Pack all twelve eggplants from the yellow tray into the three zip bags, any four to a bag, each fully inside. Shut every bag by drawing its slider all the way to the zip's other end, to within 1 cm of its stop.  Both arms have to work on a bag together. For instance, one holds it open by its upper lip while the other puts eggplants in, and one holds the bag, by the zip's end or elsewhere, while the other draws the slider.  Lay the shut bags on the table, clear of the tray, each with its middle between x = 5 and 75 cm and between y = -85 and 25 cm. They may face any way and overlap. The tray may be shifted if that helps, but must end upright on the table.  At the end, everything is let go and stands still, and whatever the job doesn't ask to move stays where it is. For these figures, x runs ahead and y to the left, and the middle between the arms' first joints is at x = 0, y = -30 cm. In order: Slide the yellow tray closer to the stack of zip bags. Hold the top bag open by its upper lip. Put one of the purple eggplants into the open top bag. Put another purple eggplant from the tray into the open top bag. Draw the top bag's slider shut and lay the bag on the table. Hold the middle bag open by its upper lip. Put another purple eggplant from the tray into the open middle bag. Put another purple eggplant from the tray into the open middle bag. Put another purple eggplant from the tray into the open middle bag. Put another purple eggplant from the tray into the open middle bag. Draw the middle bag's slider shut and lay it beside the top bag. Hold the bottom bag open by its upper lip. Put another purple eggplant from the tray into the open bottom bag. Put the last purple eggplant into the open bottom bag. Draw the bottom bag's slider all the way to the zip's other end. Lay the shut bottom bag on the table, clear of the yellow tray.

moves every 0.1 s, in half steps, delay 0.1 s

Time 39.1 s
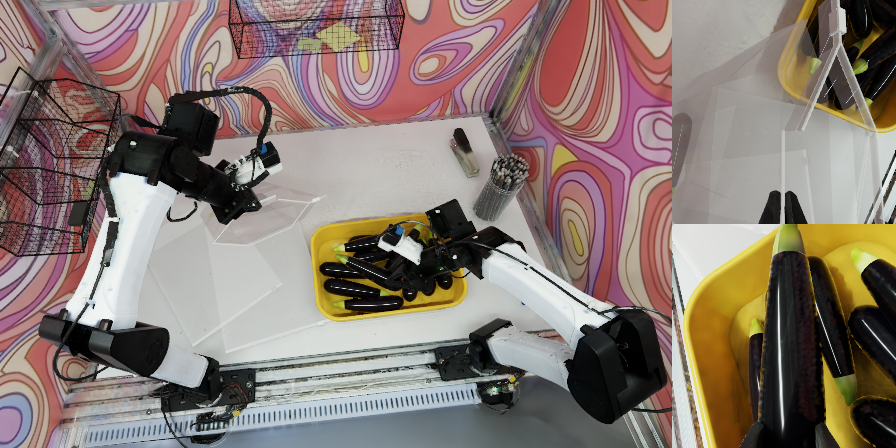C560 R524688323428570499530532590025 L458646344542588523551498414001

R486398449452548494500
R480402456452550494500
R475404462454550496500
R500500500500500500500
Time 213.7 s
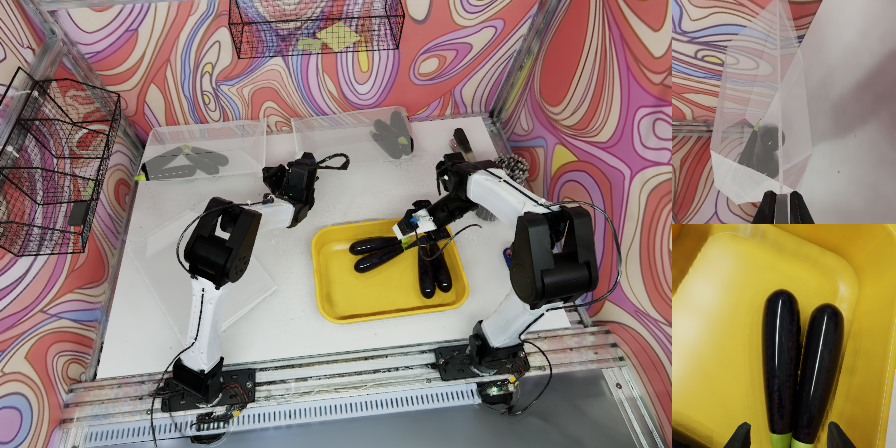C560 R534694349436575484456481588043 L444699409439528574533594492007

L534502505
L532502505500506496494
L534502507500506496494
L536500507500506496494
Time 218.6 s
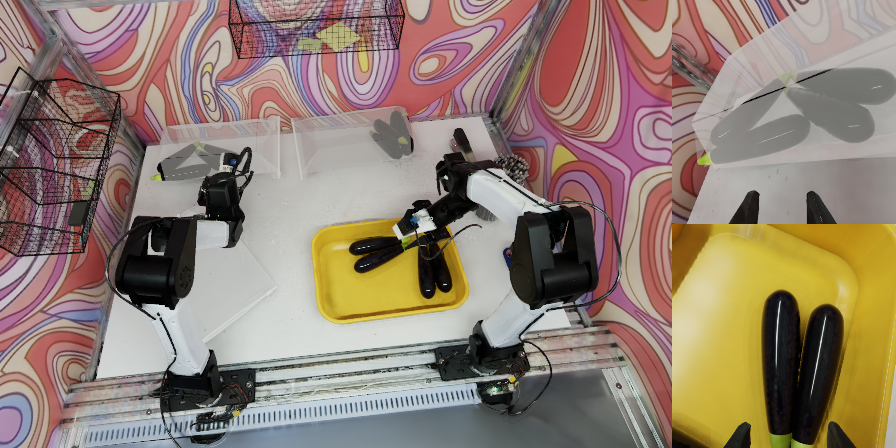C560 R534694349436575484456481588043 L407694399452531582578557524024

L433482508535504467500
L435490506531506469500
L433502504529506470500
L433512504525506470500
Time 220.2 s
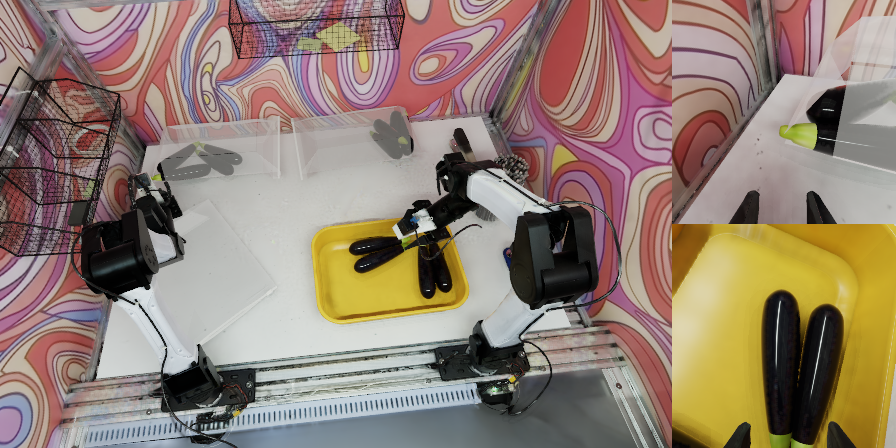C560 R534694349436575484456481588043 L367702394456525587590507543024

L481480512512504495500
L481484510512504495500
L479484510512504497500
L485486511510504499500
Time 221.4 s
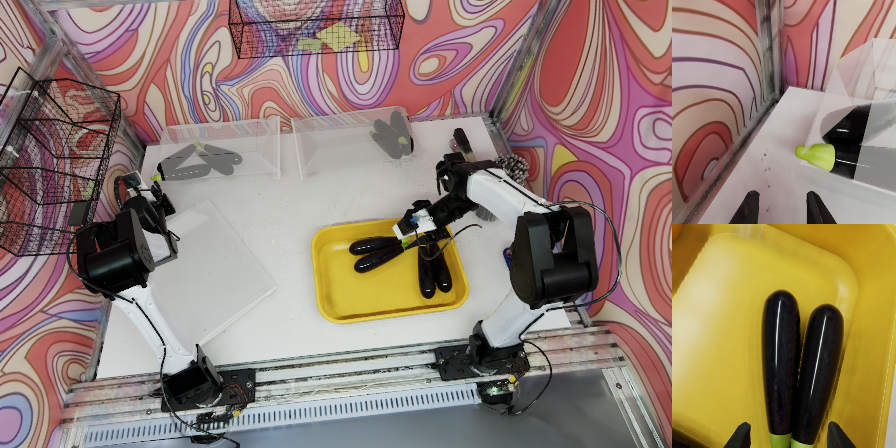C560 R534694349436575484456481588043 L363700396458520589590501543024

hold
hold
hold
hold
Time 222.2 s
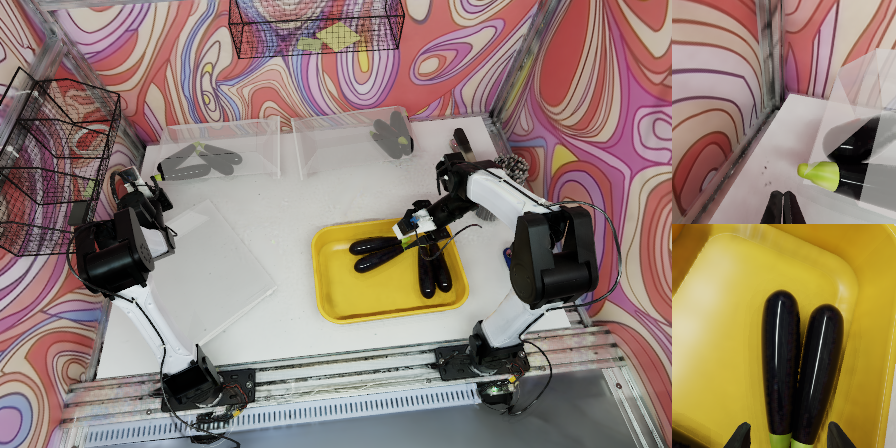C560 R534694349436575484456481588043 L361698399457521588590500544000

L492548505475488488500
L495546506477490488500
L495534512481492490500
L497524512485494493500
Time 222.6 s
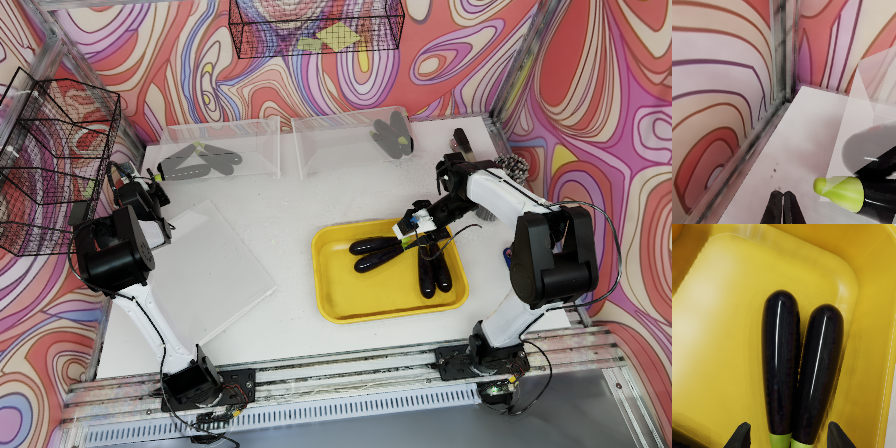C560 R534694349436575484456481588043 L358700402454528584588500548000

L497520510486494495500
L499522510486494495500
L499522510486494495500
L501522506486494495500
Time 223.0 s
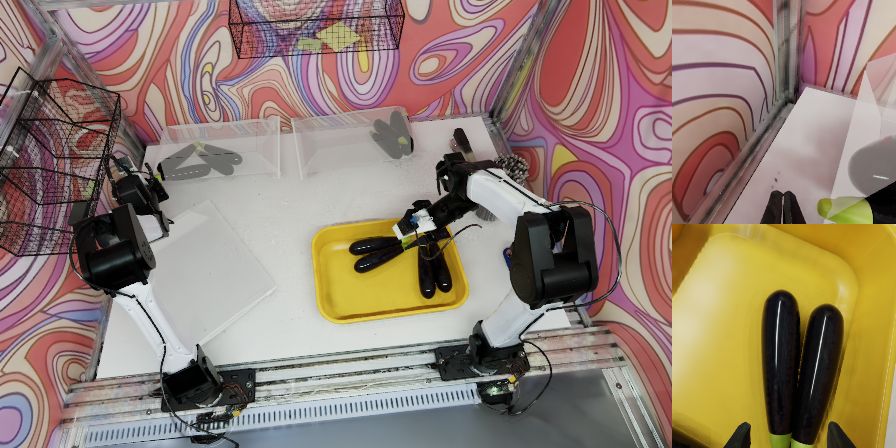C560 R534694349436575484456481588043 L356700404453531582587500550000

L504522500488496495500
L506522497490496495500
L506522497490496495500
L506518497492498497500
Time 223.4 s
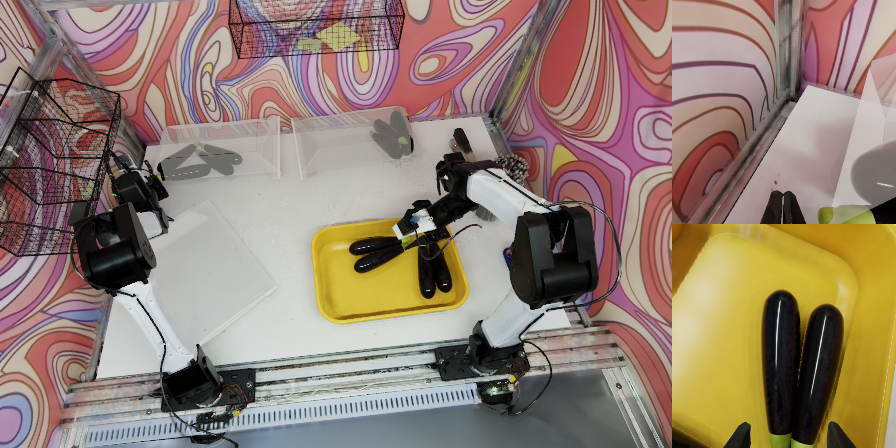C560 R534694349436575484456481588043 L356701405452533581586500551000

L506516497492498497500
L506514499494498499500
L504510498
L500504498
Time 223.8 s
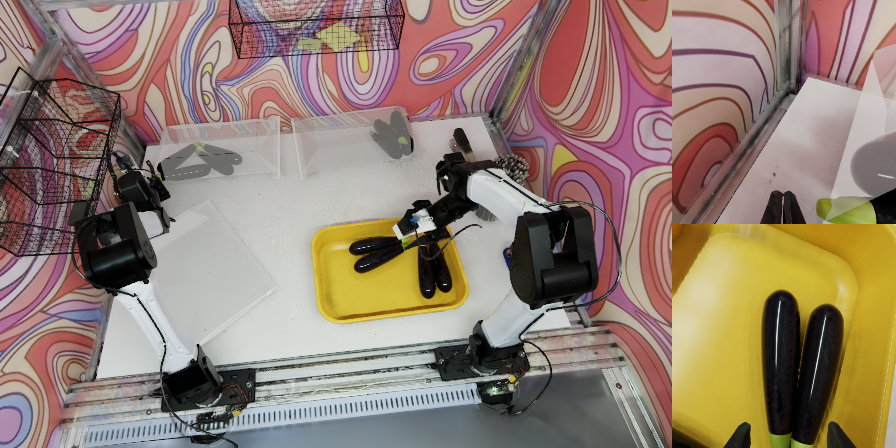C560 R534694349436575484456481588043 L357703405452536580586500551000

hold
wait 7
L505502508
L511504517
L514506519
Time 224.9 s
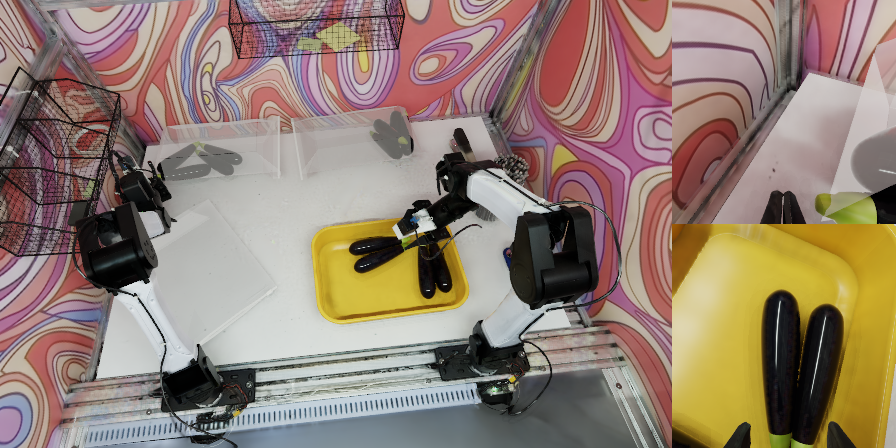C560 R534694349436575484456481588043 L357703405452537579585501552000

L523506518
L521508512
L517506510
L515506507
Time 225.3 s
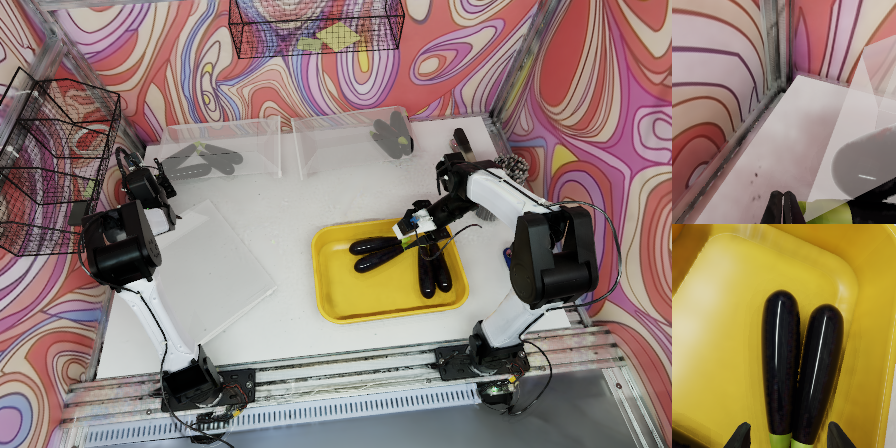C560 R534694349436575484456481588043 L360703407452536580586501551000

L515506509
L517506510
L513506507
L508506505
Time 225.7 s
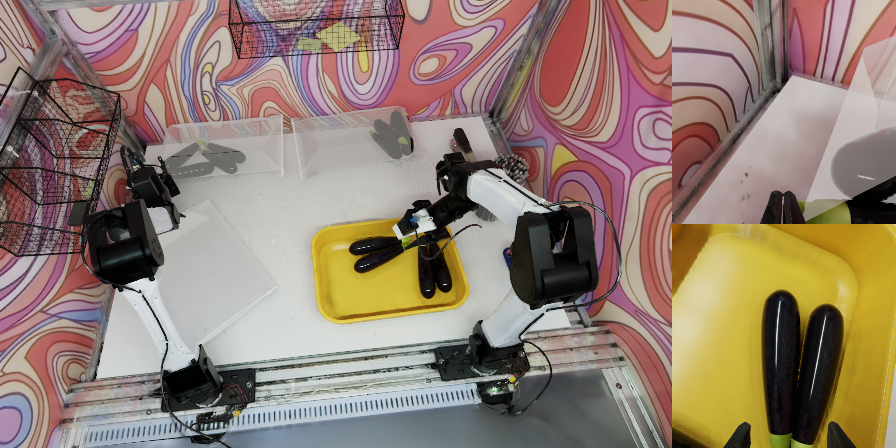C560 R534694349436575484456481588043 L362703409451536580586502552000

L504508502
L502508502
L502508502
L502508502
L502506502
L502504500
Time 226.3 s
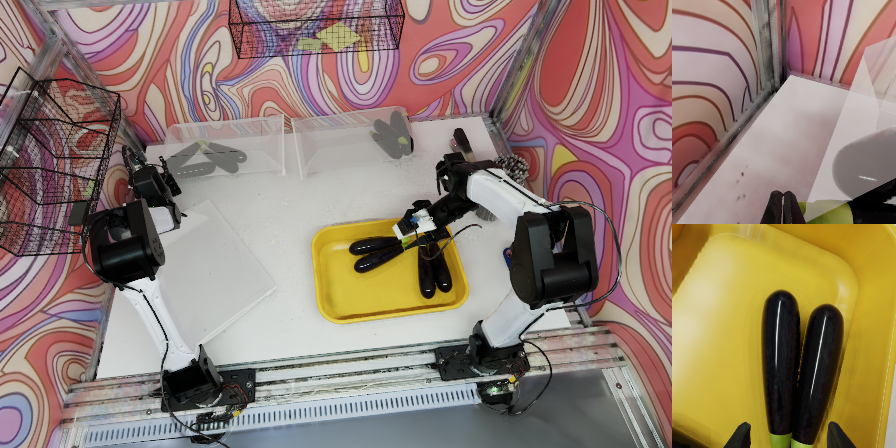C560 R534694349436575484456481588043 L362704409451536579585501552000

L502504500
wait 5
R493484509498506502500 L502500502500504500500
R486470521496512502500 L502498502502506500500
R477458532497520506500 L502498502502508500500
R469454537495526508500 L502496502504508500500
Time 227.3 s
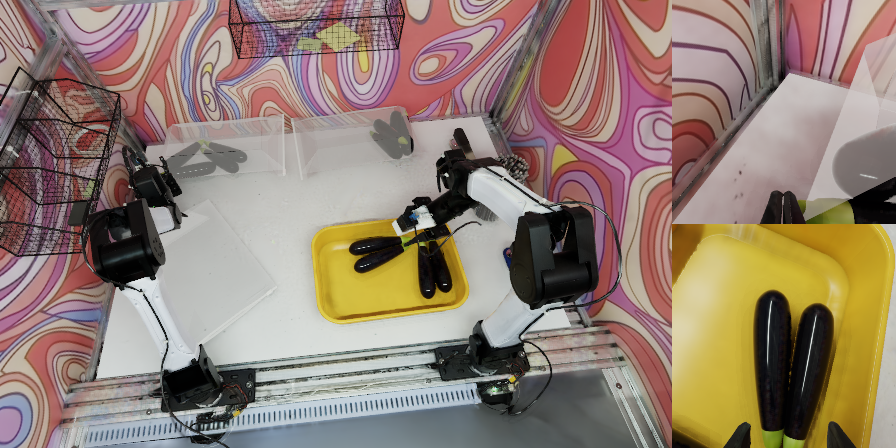C560 R534691352435575487459480589043 L363704409452537580586501551000

R458458539495530512500 L502496502504508502500
R450456548499534514500 L502498502504508502500
R437458557505540516500 L500496500506510505500
R426458564508546519500 L496496500506510505500
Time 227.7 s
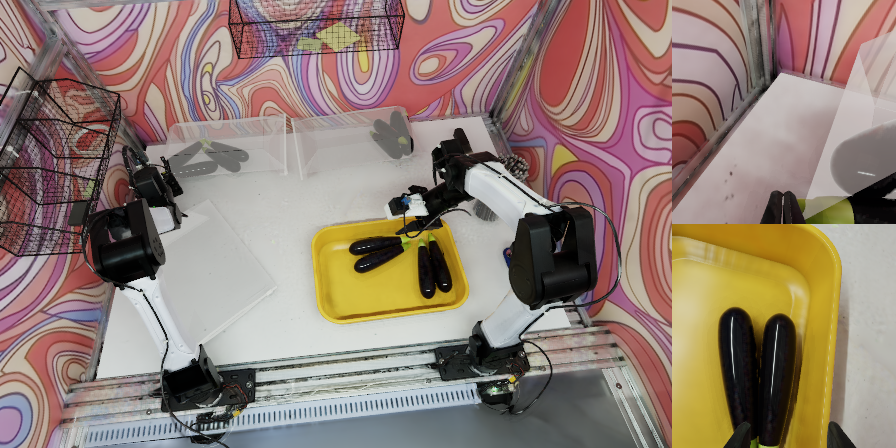C560 R529688357432573494472482594043 L364704410455536582587500549000

R441462549509536517500 L494496497504508504500
R441472549508540519500 L495500493504506504500
R439480555508546519500 L495502493504506502500
R427486556508552519500 L495504493504508502500
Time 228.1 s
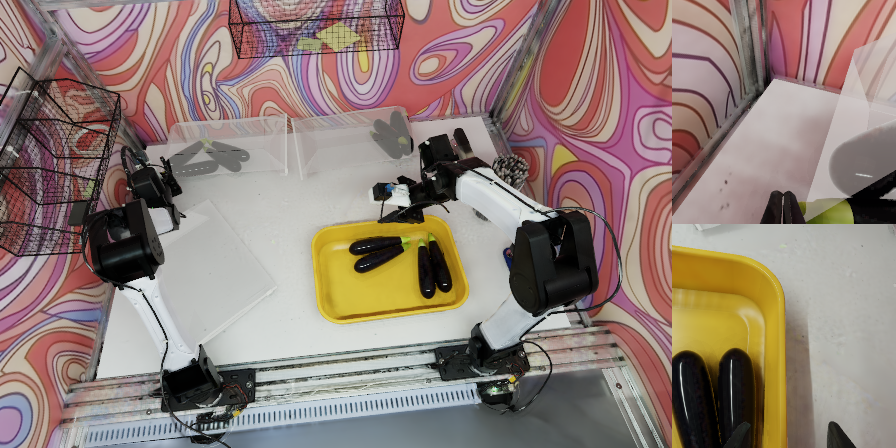C560 R519685363427568507491480597043 L364703411458534584589499545000

R422482563510554521500 L493506491504508504500
R425478574514558523500 L493504493504508504500
R429478578514560523500 L494502495504508504500
R429486578512562523500 L496500496504508502500
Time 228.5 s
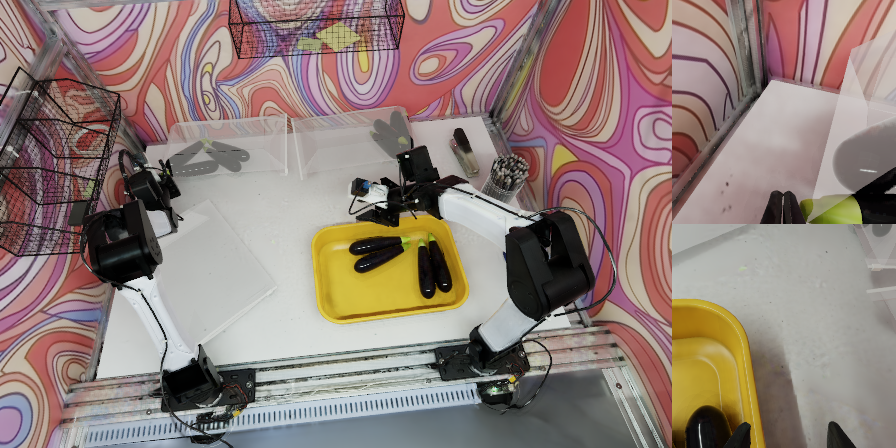C560 R507687368425563522512480597043 L363704410461532586591499542000

R429496578510562523500 L496500496504508502500
R431508576508564523500 L497502494504508502500
R435508577510566525500 L497504494502508502500
R437504579510566525500 L497506494502508504500
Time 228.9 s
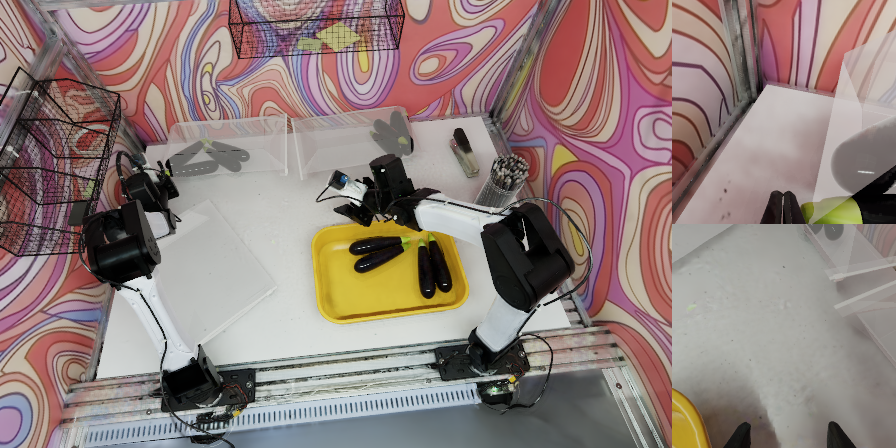C560 R495690375429558540536482591043 L363704411464530588592499538000

R435496579512564527500 L496504496502508504500
R432486584516564527500 L496504496504508504500
R428478584517564530500 L497504494504508502500
R431476582517562530500 L497502494504508502500
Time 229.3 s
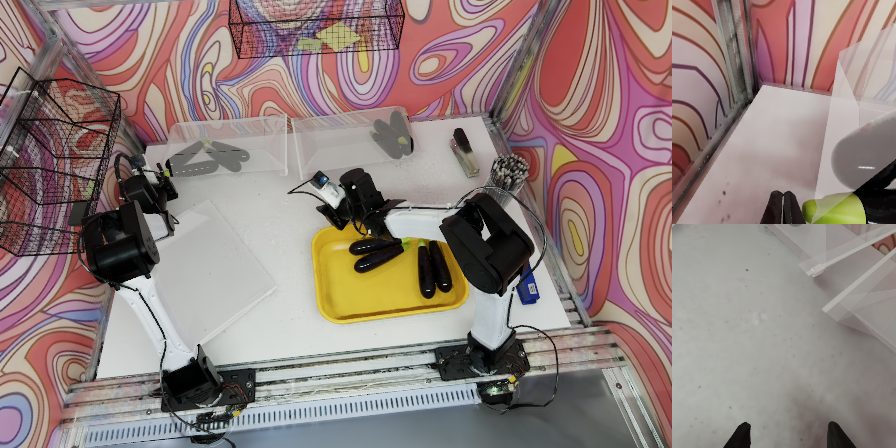C560 R484699381439556556559485580043 L363704411467529590594499535000

R433482578516562527500 L495504492504508502500
R437488577516562527500 L489508489502508502500
R439490575516562527500 L485512487502506502500
R444490567514558525500 L479516484
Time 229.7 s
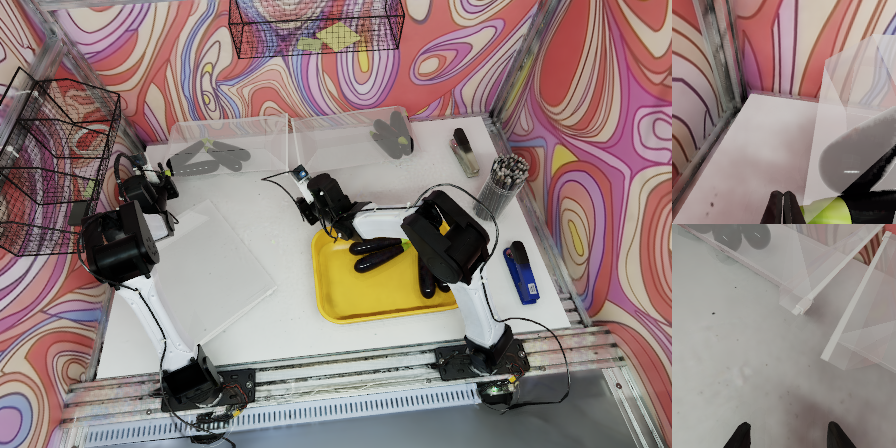C560 R471703390450551570577488563043 L365702412472526592596499529000

R453488560514552523500 L475520484500502502500
R466488549512546521500 L472522481
R487486535509534515500 L470526479
R492490527509530513500 L466528479498498500500
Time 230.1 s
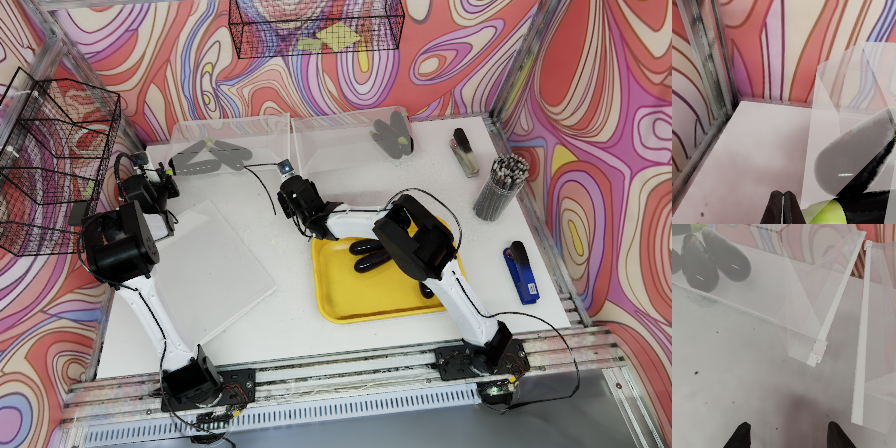C560 R461704398461545580588493547043 L367701413475524594597499526000

R490488525509526513500 L464528479
R482488525509524513500 L464532477
R480492518509522511500 L462534477494494497500
R485492515507520509500 L462538477494494497500
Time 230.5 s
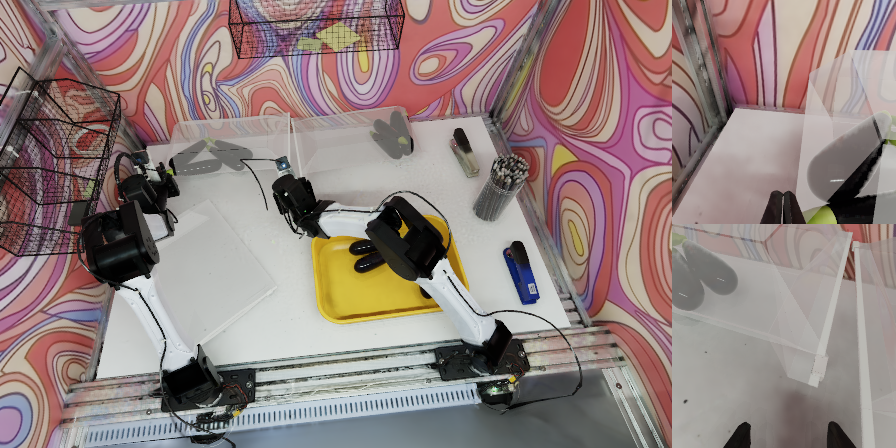C560 R459705402466543584592496539043 L368700414478522595597500523000

R487490513507518509500 L460538474492494497500
R489490513507518509500 L458540474492492497500
R489490515509518509500 L456542474492492497500
R489490513509516509500 L454540474492492497500
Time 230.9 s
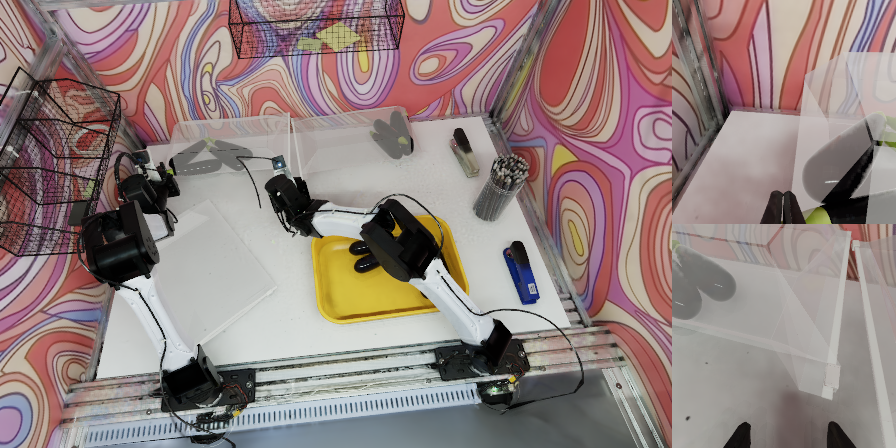C560 R456705403470543585594497535043 L368699414479521595598500521000

R493490507509514507500 L454540474492490497500
R498488504507512507500 L454542474492490495500
R500484504507510507500 L454542474492490495500
R497482506509510507500 L454542474492490495500
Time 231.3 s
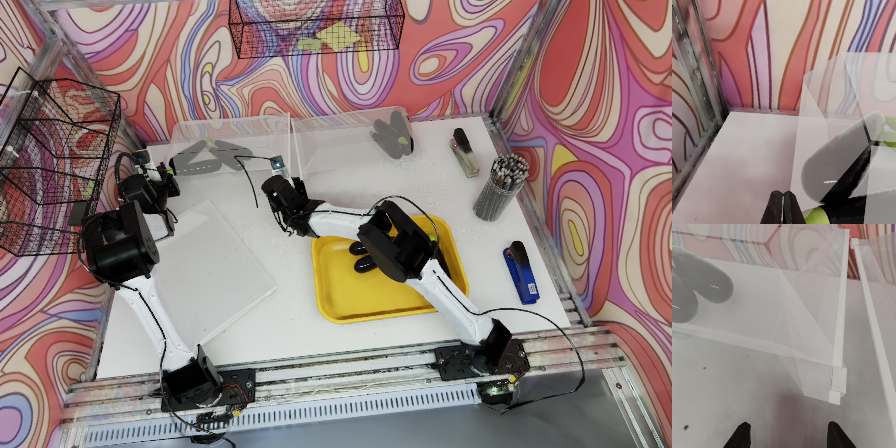C560 R456706404472543586594497533043 L369699414480521596598501521000

R497482506509510509500 L454542474492490495500
R496484504509508507500 L454542474492490495500
R496488504507506507500 L452542474492490495500
R498492504506502505500 L452542474492490495500
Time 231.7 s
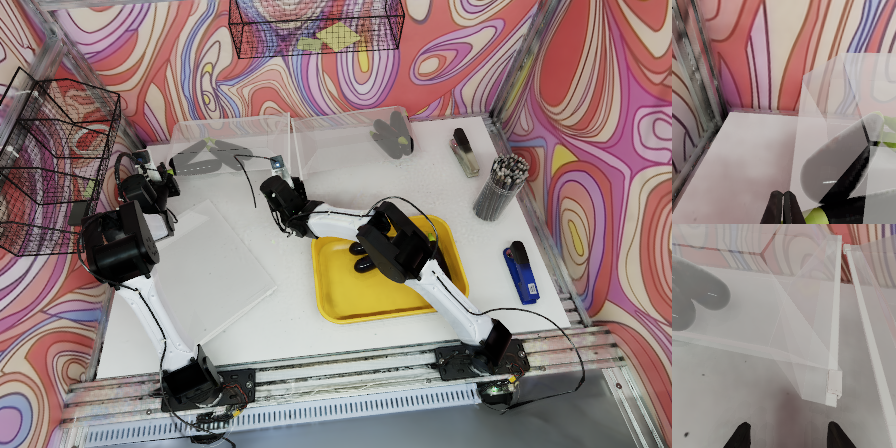C560 R456705404474540588596498530043 L369699414480521596598500521000

R500494504 L452542474492490495500
R502496502 L452544474492488495500
L452542474492488495500
R502502500 L452544474492488495500
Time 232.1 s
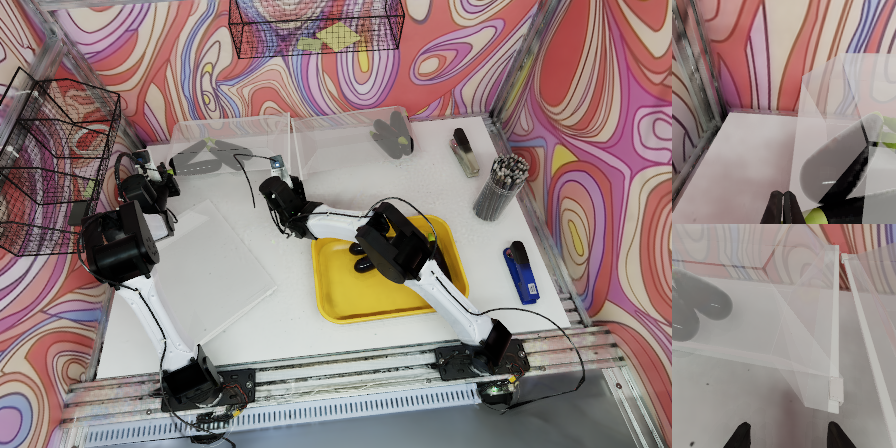C560 R455704404474537589596500529043 L369699414480521596598500520000

R504504500 L452544472490488495500
R504504498 L452544472492488495500
R504504498 L452544472490488495500
R504506498 L452544474490488495500
R502504500 L452544472490488495500
L452544472490488495500
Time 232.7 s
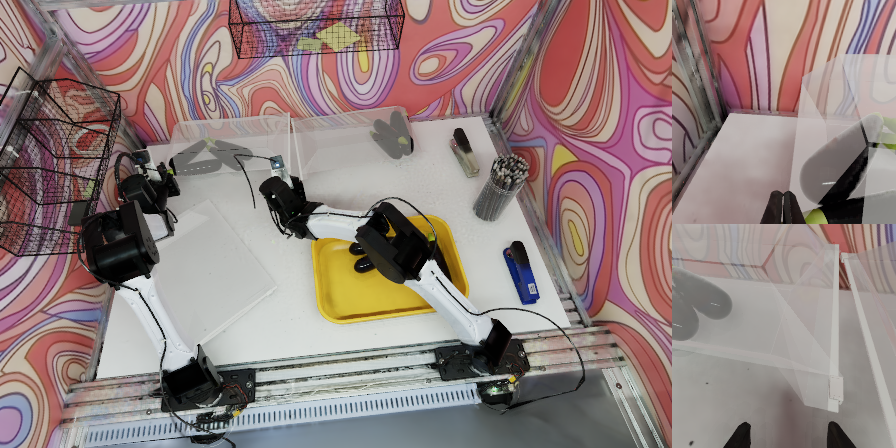C560 R455704404474537589596499529043 L369699414480521596598501520000

L452544472490488495500
L452544472490488495500
R508506503492504497500 L466528481492478495500
R516512505488506495500 L477514488494468495500
R516510505488508495500 L481508490494466495500
R511500515490510497500 L485510489493464493500
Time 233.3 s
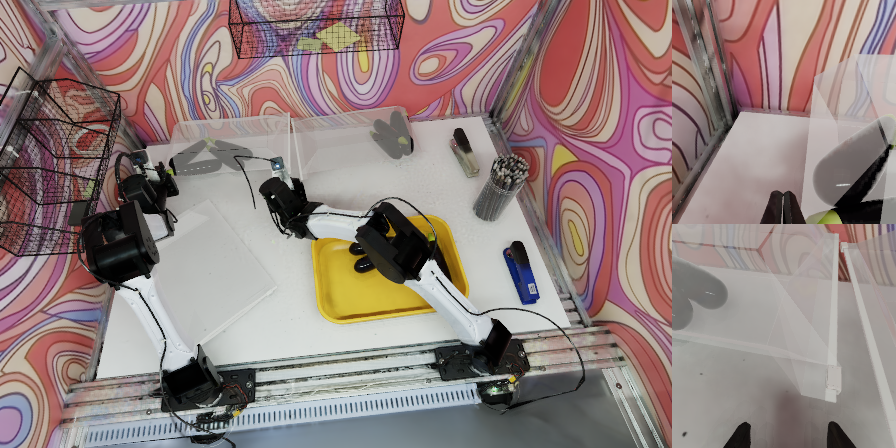C560 R456706404475541588596497528043 L366699413473521594596501527000

R512498525490512499500 L491512491489464493500
R507502531492510501500 L498512496489468491500
R509514531492510499500 L508508501491474493500
R508524523492508497500 L517498510495482493500
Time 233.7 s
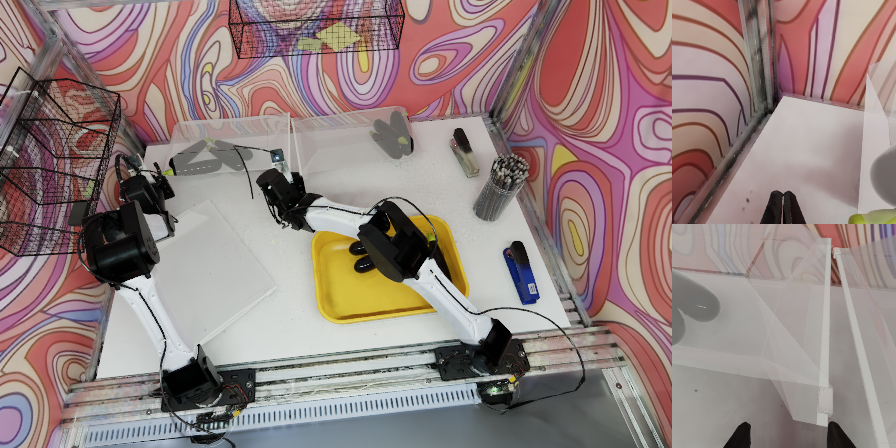C560 R456703407478543588597499525043 L359702409457526586590502544000

R504524518494506497500 L525494514498490496500
R501518516494506497500 L532488521
R498510518496506500500 L538482525
R500506520498506502500 L542480528506504499500
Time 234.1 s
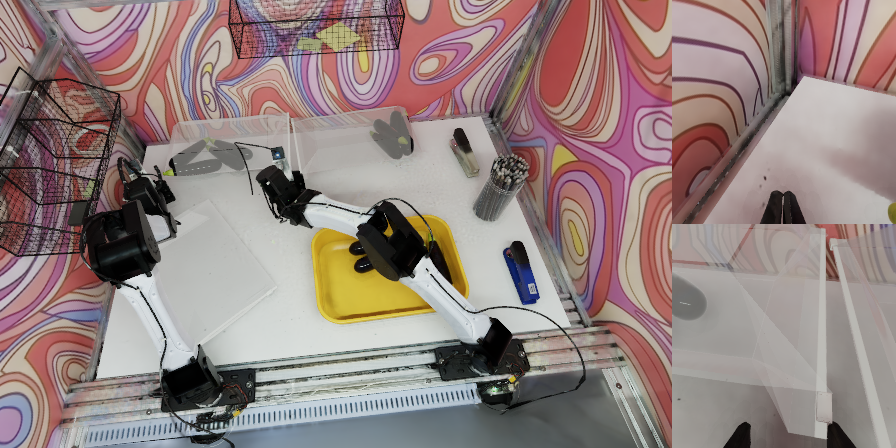C560 R456706410480546587597498523043 L357708407451531582586502550000

R504506518 L542476528506506499500
R509506517 L540466530508506501500
R507506515 L542460530510506501500
R507506511 L541458532510506501500
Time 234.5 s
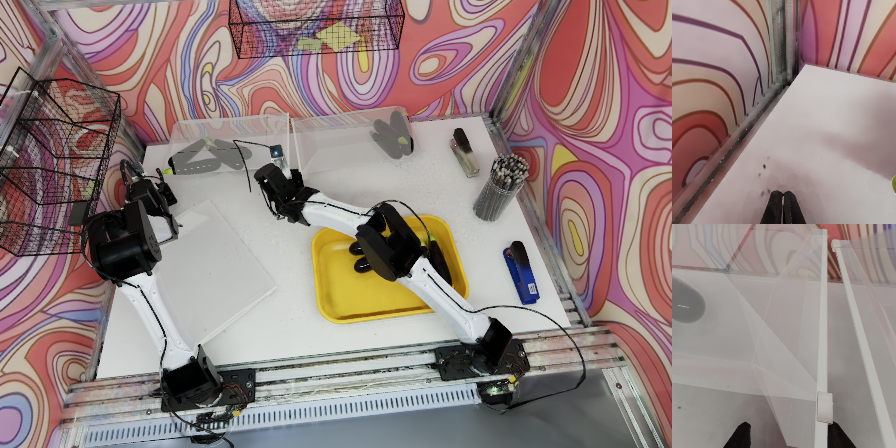C560 R456706411481546587597498523043 L357710407451532581586502551000

R507504511 L541456532510506501500
R507506511 L542458530510506501500
R507506511 L540456530510506501500
R507504509 L536458527510506501500
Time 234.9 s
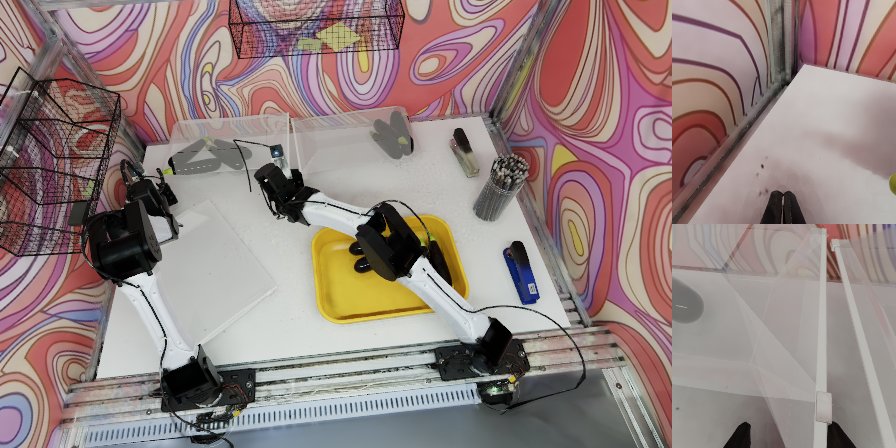C560 R456706411481546587597499522043 L358710407452532582587502550000

R505504507 L522458522510502503500
R504504504 L503460512508500503500
L494466503506498503500
R496500496 L490472499
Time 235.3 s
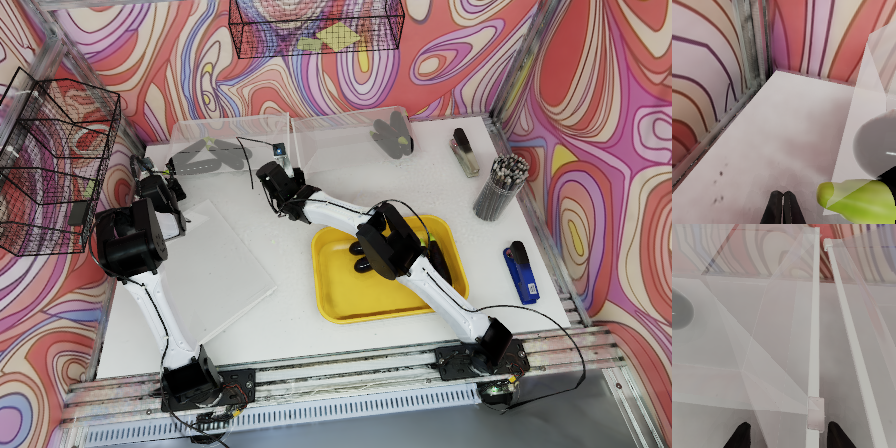C560 R457707413482546587598499520043 L364709411455531584588501547000

R495496493 L492478499
R496496496 L492486497
R498496498 L494496497
R498496498 L496504498
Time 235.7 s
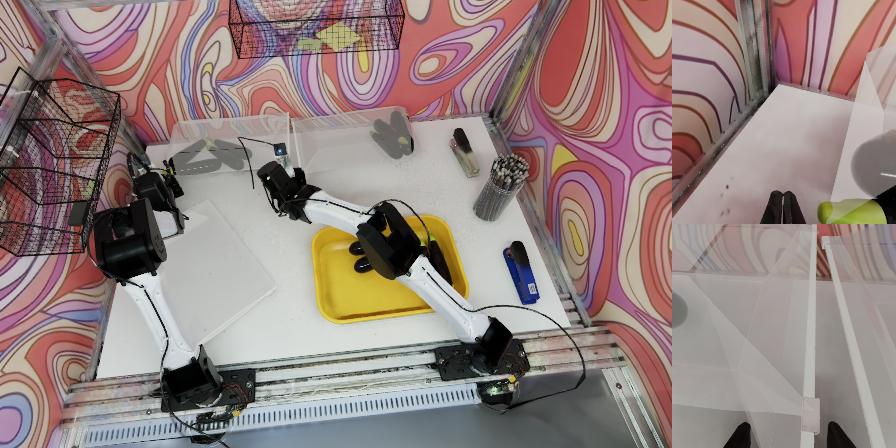C560 R458707414483546587598499520043 L363705411454528584588500548000

R498496498 L500504498
R498496498 L502504500
R498496498 L502506500
R498496498 L502504500
R498496498 L502504500
R498496498 L502504500
R498496498 L502504500
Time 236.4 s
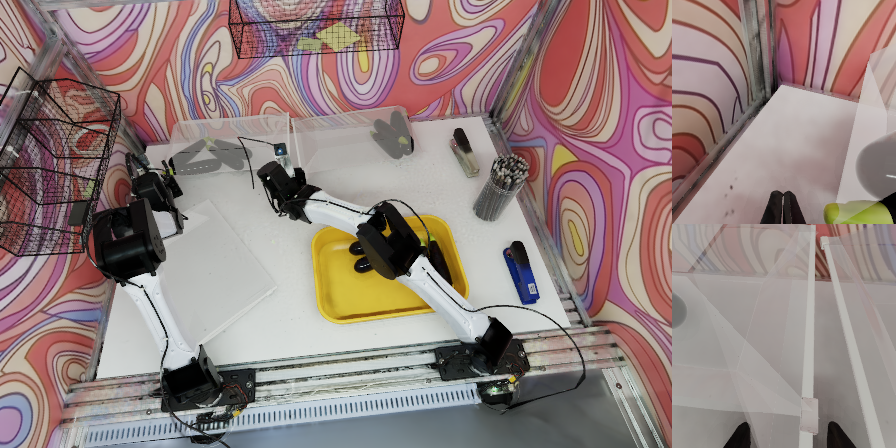C560 R458707414483546587598499520043 L362705411454528584588501548000

R498496498
R498496498
R498498498
R498498498
R498496498
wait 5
R500494500
